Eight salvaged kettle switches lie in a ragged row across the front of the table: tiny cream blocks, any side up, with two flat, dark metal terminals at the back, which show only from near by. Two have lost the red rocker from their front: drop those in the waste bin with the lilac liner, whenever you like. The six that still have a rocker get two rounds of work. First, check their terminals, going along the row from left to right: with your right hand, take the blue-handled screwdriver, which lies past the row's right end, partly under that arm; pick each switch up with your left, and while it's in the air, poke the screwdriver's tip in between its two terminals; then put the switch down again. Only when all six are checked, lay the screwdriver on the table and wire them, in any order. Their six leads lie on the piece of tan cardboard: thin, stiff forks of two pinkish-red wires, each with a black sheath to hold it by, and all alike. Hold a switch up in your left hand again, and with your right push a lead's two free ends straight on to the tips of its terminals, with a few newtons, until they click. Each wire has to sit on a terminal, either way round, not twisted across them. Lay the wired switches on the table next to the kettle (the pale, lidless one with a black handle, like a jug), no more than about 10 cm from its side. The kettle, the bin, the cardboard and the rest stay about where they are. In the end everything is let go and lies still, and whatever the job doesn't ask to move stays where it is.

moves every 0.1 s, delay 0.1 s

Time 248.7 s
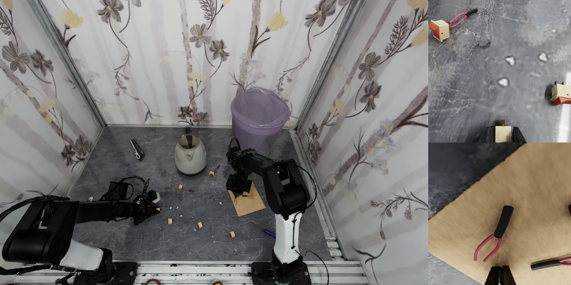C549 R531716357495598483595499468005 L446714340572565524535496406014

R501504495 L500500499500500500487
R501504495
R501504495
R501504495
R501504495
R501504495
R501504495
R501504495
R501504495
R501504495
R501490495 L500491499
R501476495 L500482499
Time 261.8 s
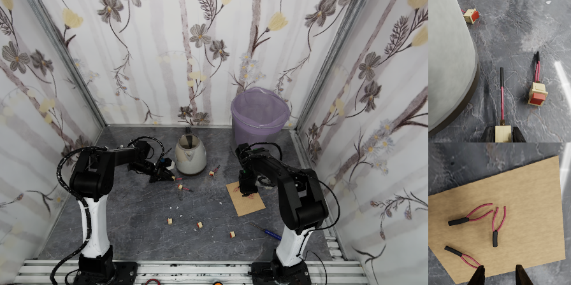C549 R540705357497600497501498400026 L458712377580559492492498400014

L499505494496499498490
L499503495497500499490
L500501498
hold
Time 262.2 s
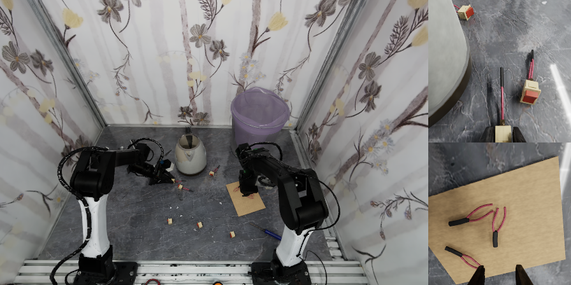C549 R540705357497600497501498400026 L458714375581557491493495400014

hold
hold
hold
L500499502
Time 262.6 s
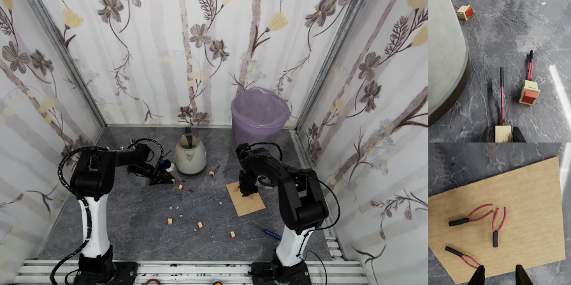C549 R540705357497600497501498400026 L458713375582557491493494400014

L500499502
L500499502
L500499502
L500499502
